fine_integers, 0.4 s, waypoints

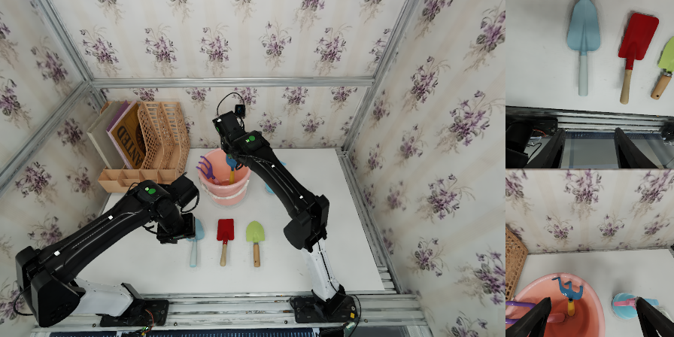R 488 -42 322, 84 -9 -54, -8 -100 4, 87. L 179 146 178, 1 -9 -100, 17 -98 9, 52. Camera -128 -61 875, 65 -2 -76, -2 -100 1
48809,-4164,32214,26892,-813,14720,8655,17935,14555,17834,30390,2620,-43,5164

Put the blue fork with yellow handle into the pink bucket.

48179,-3612,33672,27101,-290,15055,8668,17936,14556,17836,30379,2621,-20,5246
